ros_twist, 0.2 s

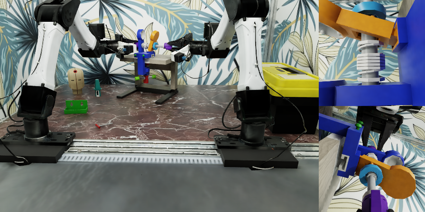R 454 -77 242, 38 92 1, -29 11 95, 24. L 520 78 240, 50 -87 2, 3 -1 -100, 26. Camera -658 -73 354, 95 4 -32, 4 -100 0

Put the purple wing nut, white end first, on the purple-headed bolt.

right_twist: {linear: {x: -0.001, y: 0.021, z: -0.007}, angular: {x: 0.00, y: 0.01, z: -0.01}}
right_gripper: {position: 0.000}
left_twist: {linear: {x: 0.000, y: 0.000, z: 0.000}, angular: {x: 0.00, y: 0.00, z: 0.00}}
left_gripper: {position: 0.015}
